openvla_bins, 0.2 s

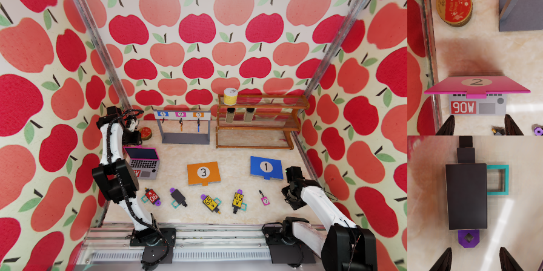R 445 326 833, 32 53 78, 33 71 -62, 52. L -356 35 862, 3 34 94, 100 4 -4, 52. Camera 889, 0 -64 -77

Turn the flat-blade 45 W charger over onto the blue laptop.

130 131 132 127 127 130 141 128 128 128 128 128 128 139
